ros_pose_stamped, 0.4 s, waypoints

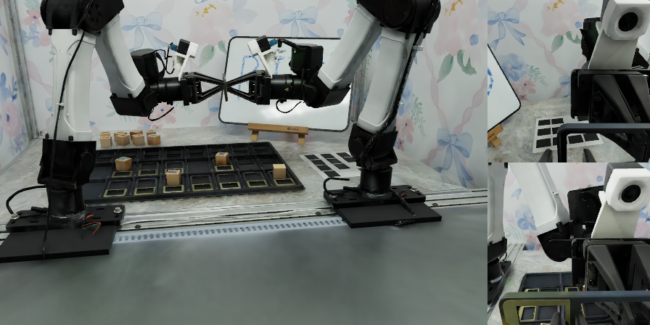R 213 -30 224, 8 100 3, 100 -8 3, 11. L 269 -11 220, -9 -99 8, -100 9 -3, 22. Camera -756 90 373, 93 -15 -32, -16 -99 0
right_pose: {position: {x: 0.2127, y: -0.0304, z: 0.2241}, orientation: {x: -0.507, y: -0.480, z: -0.534, w: 0.477}}
right_gripper: {position: 0.0107}
left_pose: {position: {x: 0.2691, y: -0.0113, z: 0.2197}, orientation: {x: 0.448, y: -0.507, z: 0.503, w: 0.537}}
left_gripper: {position: 0.0222}

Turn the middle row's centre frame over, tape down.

right_pose: {position: {x: 0.2132, y: -0.0303, z: 0.2237}, orientation: {x: -0.508, y: -0.480, z: -0.534, w: 0.475}}
right_gripper: {position: 0.0000}
left_pose: {position: {x: 0.2697, y: -0.0163, z: 0.2201}, orientation: {x: 0.451, y: -0.504, z: 0.508, w: 0.533}}
left_gripper: {position: 0.0213}
